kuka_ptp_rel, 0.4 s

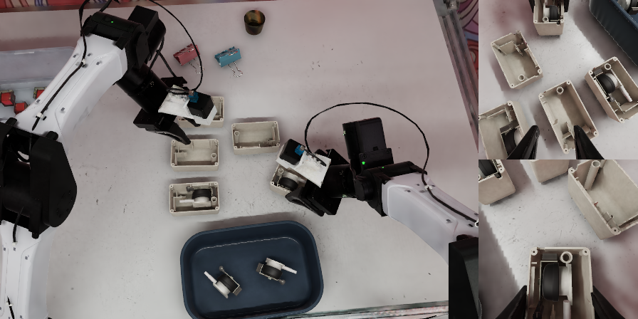R joints 13 94 44 -16 -30 -46, 304 -146 37, 24 57 -79, 92 -40 -1, 56. L joints -19 135 121 -81 37 98, 383 62 99, -26 -56 -79, -91 42 1, 34. Camera 10 -15 878, 38 -2 -93, 1 -100 2

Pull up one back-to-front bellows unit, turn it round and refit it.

R: PTP_REL {A1 0.03, A2 -0.10, A3 -0.14, A4 0.06, A5 0.12, A6 0.11}
R: GRIP(45.4)
L: GRIP(33.1)
